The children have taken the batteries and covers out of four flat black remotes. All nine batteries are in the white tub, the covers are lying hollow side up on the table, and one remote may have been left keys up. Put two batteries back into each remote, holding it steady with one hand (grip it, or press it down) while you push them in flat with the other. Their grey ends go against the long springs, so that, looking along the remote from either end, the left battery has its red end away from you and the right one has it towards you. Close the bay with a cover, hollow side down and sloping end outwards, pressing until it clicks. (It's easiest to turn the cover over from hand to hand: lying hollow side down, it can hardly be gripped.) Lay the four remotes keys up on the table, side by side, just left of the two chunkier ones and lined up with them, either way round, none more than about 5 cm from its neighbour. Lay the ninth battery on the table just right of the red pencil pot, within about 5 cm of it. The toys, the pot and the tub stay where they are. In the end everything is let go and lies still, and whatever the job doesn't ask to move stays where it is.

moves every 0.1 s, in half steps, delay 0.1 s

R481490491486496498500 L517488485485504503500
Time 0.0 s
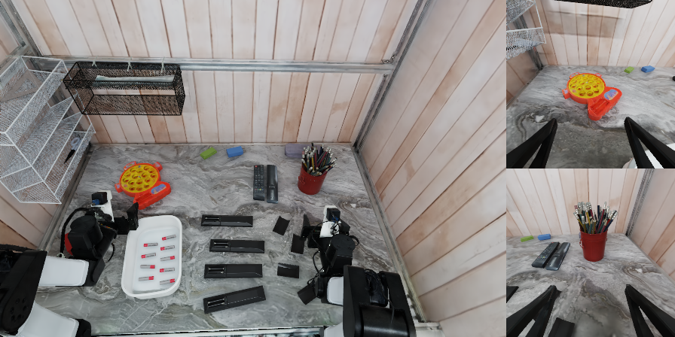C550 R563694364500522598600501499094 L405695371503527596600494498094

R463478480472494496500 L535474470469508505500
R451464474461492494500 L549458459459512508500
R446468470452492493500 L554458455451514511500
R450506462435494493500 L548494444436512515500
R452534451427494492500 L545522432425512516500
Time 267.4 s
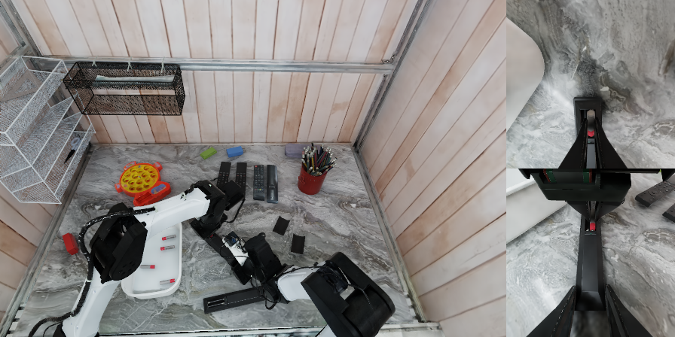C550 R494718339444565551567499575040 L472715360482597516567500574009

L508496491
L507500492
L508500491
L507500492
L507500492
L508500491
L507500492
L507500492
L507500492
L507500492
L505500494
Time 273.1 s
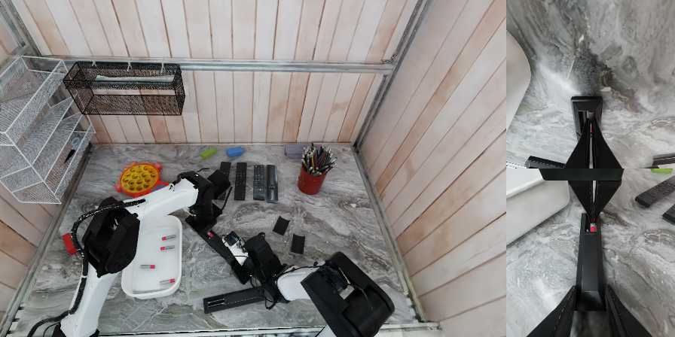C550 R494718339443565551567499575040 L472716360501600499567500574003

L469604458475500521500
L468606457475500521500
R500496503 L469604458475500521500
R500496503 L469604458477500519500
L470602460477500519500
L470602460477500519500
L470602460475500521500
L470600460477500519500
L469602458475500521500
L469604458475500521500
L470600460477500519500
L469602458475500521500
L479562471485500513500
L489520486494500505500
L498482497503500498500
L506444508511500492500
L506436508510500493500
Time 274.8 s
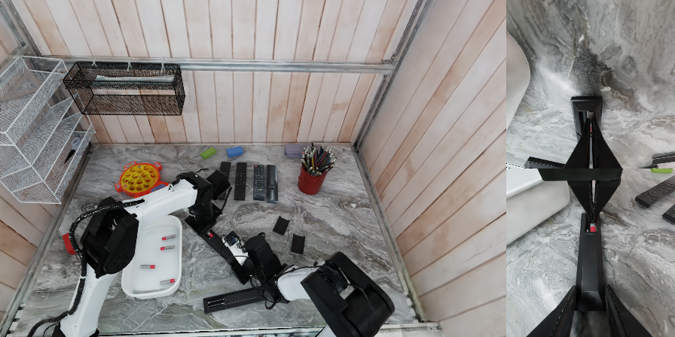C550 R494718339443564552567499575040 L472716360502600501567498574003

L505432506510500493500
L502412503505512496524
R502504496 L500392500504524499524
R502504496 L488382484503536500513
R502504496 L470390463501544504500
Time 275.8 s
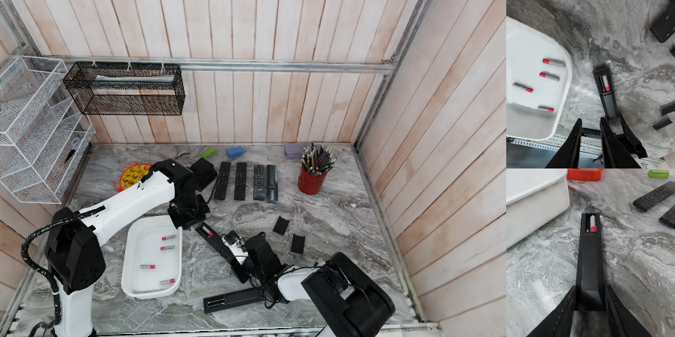C550 R494717340443563552567499574040 L464693350503600501587497549026

R503506498 L466496451501534502500
R502506496 L486486478507570500500
R500504497 L503484500509608498500
R500504497 L505492504508640501500
L504494502510656503500
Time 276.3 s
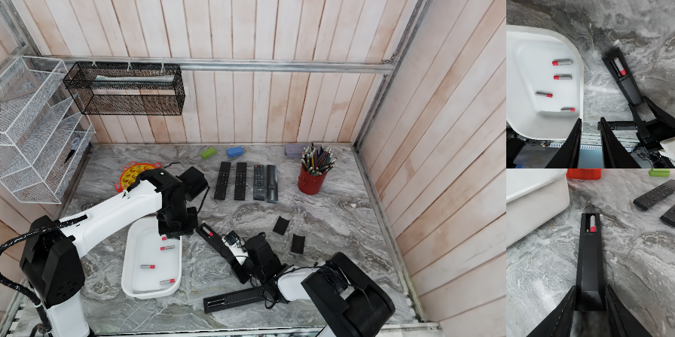C550 R494717339443564552567499574040 L459692343502600499600498505026

L504494502510664503500
L504494502510668503500
L487492479507638502500
L470494455507604502500
L471492457506566501500
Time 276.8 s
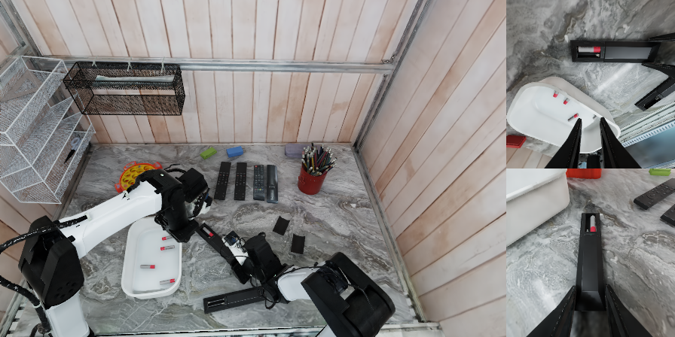C550 R494717339443564552567499574040 L457694341501600498572498431026

L468486457507552500500
L468490457507546500500
L470496463506536501500
L472496461506534501500
L472494466506532501500
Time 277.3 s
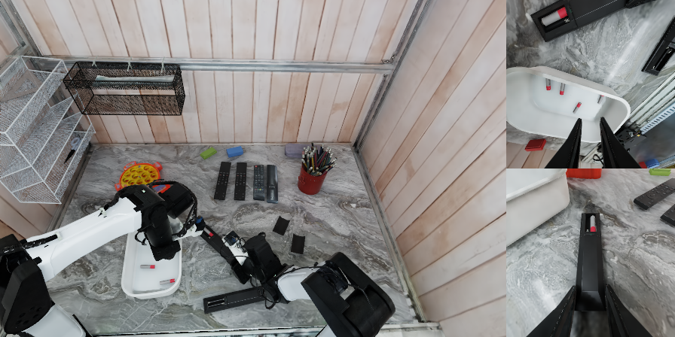C550 R494717339443564552567499574040 L450693329500600498548498412026

L469498461504532502500
L481494477504524499500
L484494482504520499500
L485498483503518500500
L483500480501516502500
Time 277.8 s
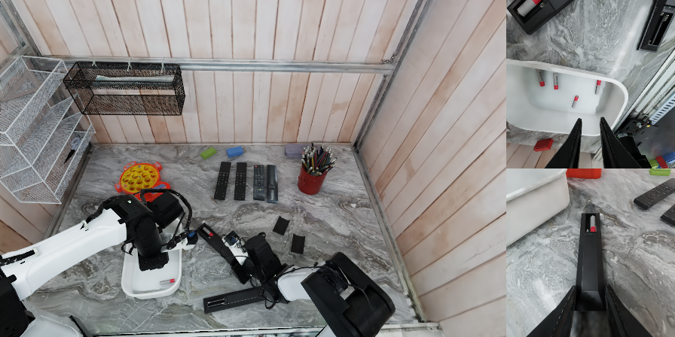C550 R494717339443564552567499574040 L444693323500600498534498406026

L487498482503514500500
L489496486503512500500
L491496487503512500500
L491498487503512500500
L489498486502512503500
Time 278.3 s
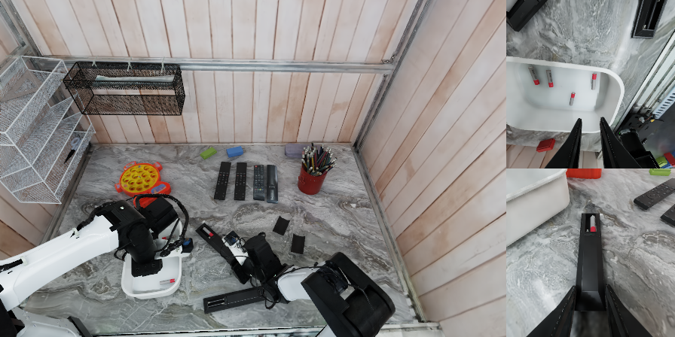C550 R494717339443564552567499574040 L442693320500600498526498404026

L492498489502510503500
L494496495503506500500
L494498499
L494498499
hold
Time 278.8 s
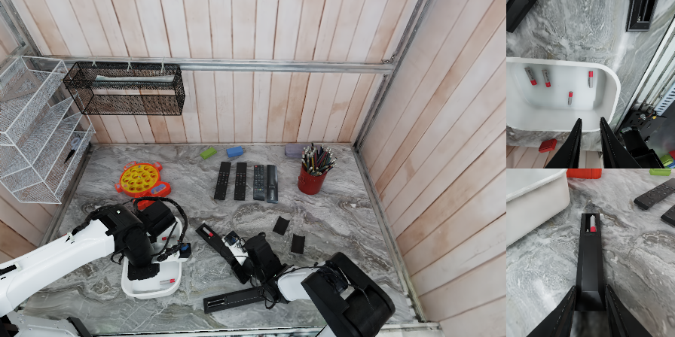C550 R494717339443564552567499575040 L441693318500600499522499402026

hold
hold
hold
hold
hold
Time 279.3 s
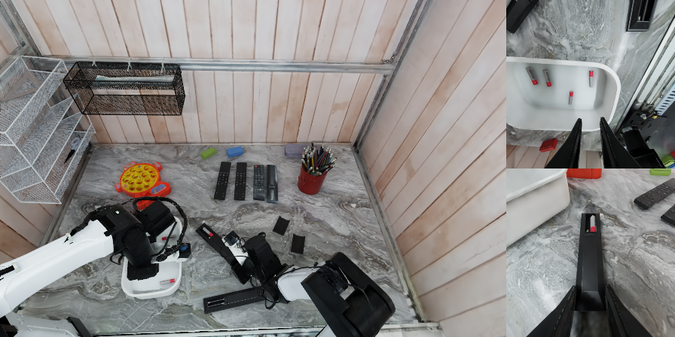C550 R494717339443564552567499575040 L441693318500600499522499402026

L508526501
L516550501
L524570505
L534578512
L530556517
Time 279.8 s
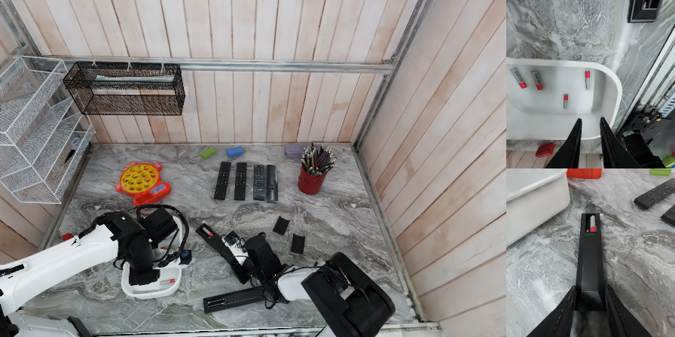C550 R494717339443564552567499575040 L441700316498600497520498402026

L526552518505496496500
L520546517505496496500
L516552511
L512548509
L513540511
